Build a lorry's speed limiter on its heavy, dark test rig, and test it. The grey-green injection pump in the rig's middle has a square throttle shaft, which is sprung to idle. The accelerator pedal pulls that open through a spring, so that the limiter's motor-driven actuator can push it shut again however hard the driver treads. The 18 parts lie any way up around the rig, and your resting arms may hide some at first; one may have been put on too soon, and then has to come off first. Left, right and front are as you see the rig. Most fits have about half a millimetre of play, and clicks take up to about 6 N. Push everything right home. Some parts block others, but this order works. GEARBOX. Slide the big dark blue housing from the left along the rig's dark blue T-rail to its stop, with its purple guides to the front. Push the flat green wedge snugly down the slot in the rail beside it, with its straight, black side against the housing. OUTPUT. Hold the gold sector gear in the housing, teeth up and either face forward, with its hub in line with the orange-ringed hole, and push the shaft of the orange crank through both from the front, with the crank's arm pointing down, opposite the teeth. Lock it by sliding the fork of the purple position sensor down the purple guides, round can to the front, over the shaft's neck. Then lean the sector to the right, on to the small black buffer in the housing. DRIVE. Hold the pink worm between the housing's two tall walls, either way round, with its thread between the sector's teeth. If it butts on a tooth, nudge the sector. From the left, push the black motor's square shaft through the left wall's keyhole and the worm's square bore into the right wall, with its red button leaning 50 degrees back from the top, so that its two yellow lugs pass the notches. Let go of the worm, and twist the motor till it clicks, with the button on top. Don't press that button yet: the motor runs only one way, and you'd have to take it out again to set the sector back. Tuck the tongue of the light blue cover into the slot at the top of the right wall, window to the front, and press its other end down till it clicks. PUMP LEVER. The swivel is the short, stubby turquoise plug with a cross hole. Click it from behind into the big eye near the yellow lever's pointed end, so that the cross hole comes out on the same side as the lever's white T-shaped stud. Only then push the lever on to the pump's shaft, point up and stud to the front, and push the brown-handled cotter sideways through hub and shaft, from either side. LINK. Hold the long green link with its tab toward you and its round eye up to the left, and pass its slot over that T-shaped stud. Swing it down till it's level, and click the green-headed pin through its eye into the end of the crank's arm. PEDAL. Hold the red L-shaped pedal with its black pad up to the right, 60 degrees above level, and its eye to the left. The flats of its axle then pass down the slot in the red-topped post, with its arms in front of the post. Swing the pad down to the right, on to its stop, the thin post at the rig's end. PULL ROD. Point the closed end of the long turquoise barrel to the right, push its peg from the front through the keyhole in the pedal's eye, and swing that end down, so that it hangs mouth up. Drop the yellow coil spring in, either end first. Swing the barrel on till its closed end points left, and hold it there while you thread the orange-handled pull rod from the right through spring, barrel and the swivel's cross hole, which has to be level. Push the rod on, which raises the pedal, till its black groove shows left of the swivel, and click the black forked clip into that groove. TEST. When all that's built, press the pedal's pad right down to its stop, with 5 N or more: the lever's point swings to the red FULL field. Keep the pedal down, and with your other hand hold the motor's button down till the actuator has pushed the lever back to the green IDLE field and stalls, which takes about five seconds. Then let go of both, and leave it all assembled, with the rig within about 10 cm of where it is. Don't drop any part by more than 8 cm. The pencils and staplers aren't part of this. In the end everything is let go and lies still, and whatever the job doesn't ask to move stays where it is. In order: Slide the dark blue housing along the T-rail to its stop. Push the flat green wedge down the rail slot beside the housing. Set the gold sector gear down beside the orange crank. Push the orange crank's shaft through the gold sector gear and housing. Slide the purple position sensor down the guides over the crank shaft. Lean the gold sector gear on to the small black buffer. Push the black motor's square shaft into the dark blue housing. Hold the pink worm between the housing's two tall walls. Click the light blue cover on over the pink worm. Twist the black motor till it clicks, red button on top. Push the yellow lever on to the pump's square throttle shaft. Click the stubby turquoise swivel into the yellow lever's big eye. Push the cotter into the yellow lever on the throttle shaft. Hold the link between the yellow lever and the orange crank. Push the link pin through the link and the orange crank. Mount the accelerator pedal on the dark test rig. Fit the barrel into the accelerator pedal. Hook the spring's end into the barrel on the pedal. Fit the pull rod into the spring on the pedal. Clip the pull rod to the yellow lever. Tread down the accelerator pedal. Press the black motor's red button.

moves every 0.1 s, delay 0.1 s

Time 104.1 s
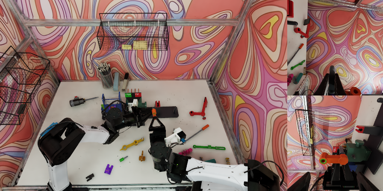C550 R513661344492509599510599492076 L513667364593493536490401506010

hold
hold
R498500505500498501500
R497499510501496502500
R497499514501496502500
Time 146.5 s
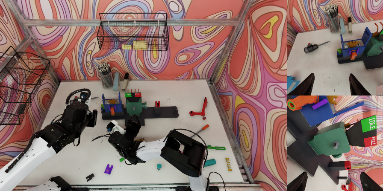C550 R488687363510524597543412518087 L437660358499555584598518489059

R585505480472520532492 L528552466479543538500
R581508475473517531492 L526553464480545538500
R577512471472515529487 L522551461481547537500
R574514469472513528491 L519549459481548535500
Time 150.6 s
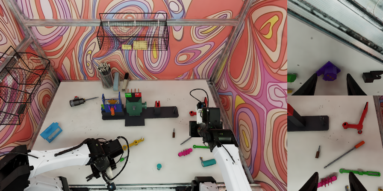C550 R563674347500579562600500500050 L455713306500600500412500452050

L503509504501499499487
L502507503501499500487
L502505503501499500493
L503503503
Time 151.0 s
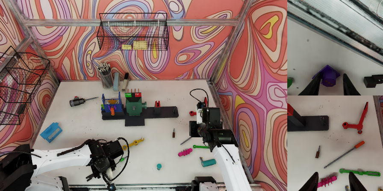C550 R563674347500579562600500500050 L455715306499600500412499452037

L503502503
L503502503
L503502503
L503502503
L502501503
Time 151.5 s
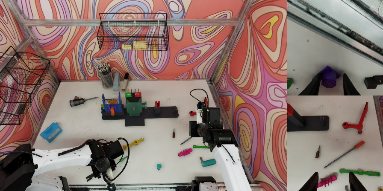C550 R563674347500579562600500500050 L455716306499600500412499452037

L501501503
L501500502
hold
hold
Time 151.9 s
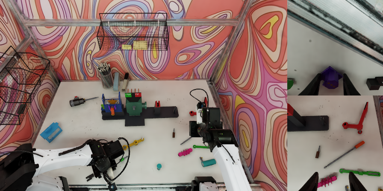C550 R563674347500579562600500500050 L456716306500600500413500451037

hold
L499500501501500500471
L500500501501500500471
L500500500500501500486
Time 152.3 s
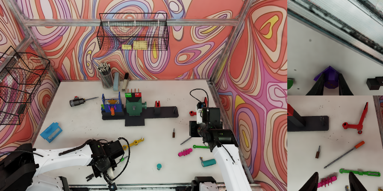C550 R563674347500579562600500500050 L456716306500600501413500451022

L500500500500501500489
L499500500500501500489
L500500500500501500489
L497500498499501501490
L495500497
L493491496498499503490
L490482495498499504490
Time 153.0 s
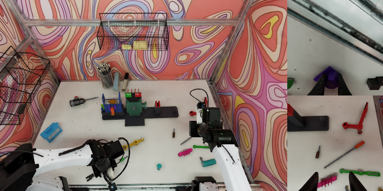C550 R563674347500579562600500500050 L456716306500600501413500451020

L492472499498492503490
L497465506500485500490
L502469516501473498490
L501476521500463498490
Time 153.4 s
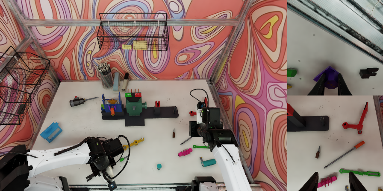C550 R563674347500579562600500500050 L455709307499600500416499445020

L501485527500455498490
L502492529499450498490
L504500528499454497490
L506504527500459496490
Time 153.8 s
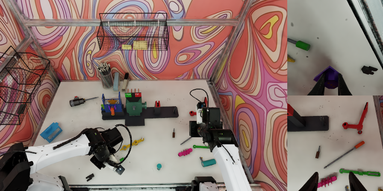C550 R563674347500579562600500500050 L455706315500600501446501416020

L508510522501471495490
L510515519502481495490
L507518510501489497490
L501521502499494499490
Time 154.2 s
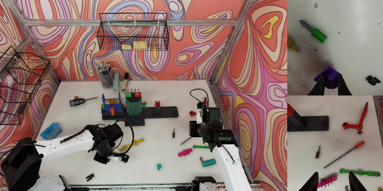C550 R563674347500579562600500500050 L456710321500600502470502404020

L499514500498497499490
L501507502
L503501504500498498490
L503500503
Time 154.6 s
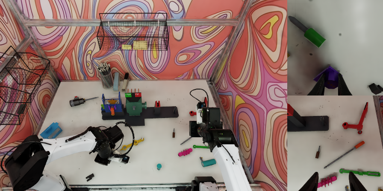C550 R563674347500579562600500500050 L455714320499600501473500404020

L502500501
L502500501
L502500501
L502500501
hold
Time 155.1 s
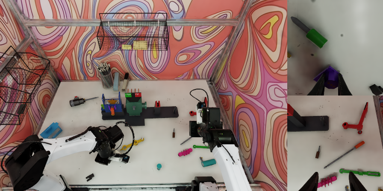C550 R563674347500579562600500500050 L455714321500600500473500404020

hold
hold
L501500501
L502501502501500499490
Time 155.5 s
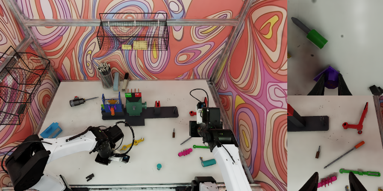C550 R563674347500579562600500500050 L456715321500600500474500403020

L502503502
L501504501
L499505500
L497506498
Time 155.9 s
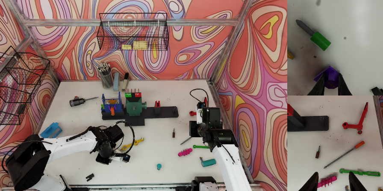C550 R563674347500579562600500500050 L457715321501600501474501403020

L496506497
L497505497
L497503497
L497503497
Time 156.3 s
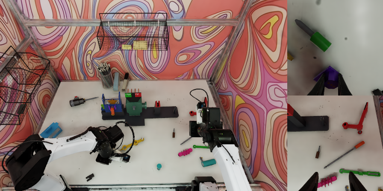C550 R563674347500579562600500500050 L457716322502600501474502403020

L497503497
L497503497
L498502498
L498502498
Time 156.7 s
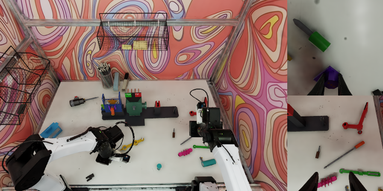C550 R563674347500579562600500500050 L456716321502600501474502403020

L498501498
L498501498
L500500500
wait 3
L500500500500500500514
L500500500500500500514
L500500500500500500511
hold
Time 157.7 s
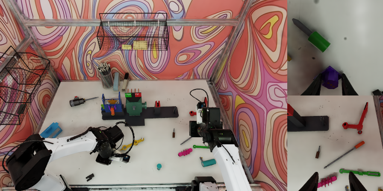C550 R563674347500579562600500500050 L456716321501600501474501403033

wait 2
L499499499
L498499498499500501500
L496493496
L494486495498500502500
L495476496
L498467499
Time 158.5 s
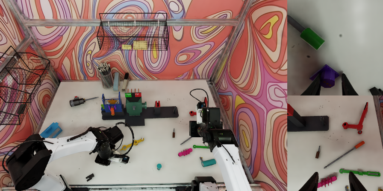C550 R563674347500579562600500500050 L455716320499600499474498403033

L504465504502500498500
L506469506503500497500
L503479503502500498500
L501486501
